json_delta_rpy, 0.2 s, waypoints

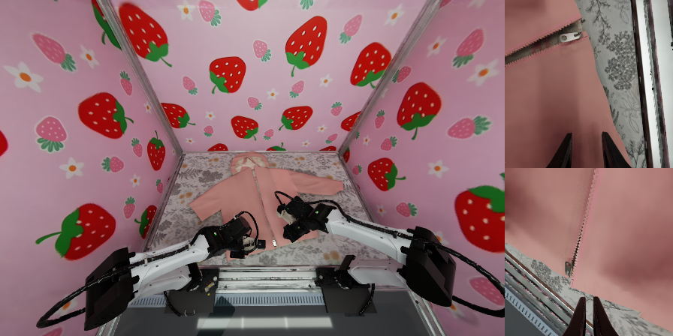R 151 -88 75, -5 37 -93, 51 -79 -34, 9. L 113 81 61, 10 -47 -88, -99 7 -15, 30. Camera -52 63 799, 64 0 -77, -1 -100 0

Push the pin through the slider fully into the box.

{"right": {"position": {"x": -0.5, "y": -0.4, "z": 0.3}, "rotation": {"roll": -0.4, "pitch": 0.1, "yaw": 0.2}, "grip": 0.07}, "left": {"position": {"x": -1.3, "y": 0.0, "z": -3.7}, "rotation": {"roll": -0.2, "pitch": -0.3, "yaw": -0.1}}}
